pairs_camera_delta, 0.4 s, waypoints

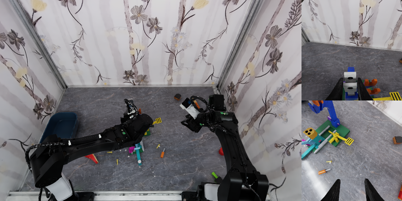R 173 96 810, -54 10 84, 64 -60 48, 37. L -100 52 828, -19 -55 81, 98 -15 13, 20. Camera 903, 0 -64 -77

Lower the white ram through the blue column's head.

R: position x=+0 y=+0 z=+0 grip=+1 | L: position x=+1 y=+10 z=+11 rotation rx=-0.9 ry=-1.3 rz=+1.1 grip=-20
